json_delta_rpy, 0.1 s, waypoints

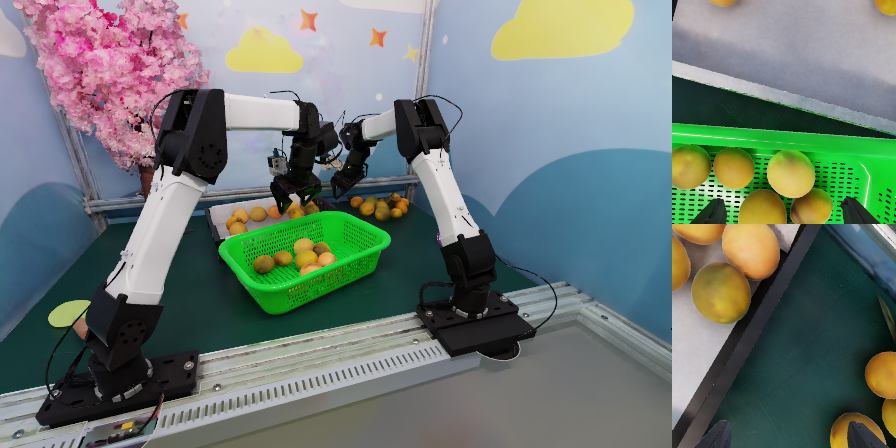R 560 -212 109, 49 16 -86, 62 -75 21, 64. L 342 -10 154, 40 14 -91, 44 -89 6, 67. Camera -402 90 432, 88 -26 -40, -28 -96 0

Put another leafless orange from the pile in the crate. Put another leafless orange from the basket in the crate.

{"right": {"position": {"x": -10.1, "y": -25.8, "z": 17.3}, "rotation": {"roll": 1.6, "pitch": -1.5, "yaw": 2.4}}, "left": {"position": {"x": -22.1, "y": -11.8, "z": -13.1}, "rotation": {"roll": 0.6, "pitch": 1.1, "yaw": 3.1}}}
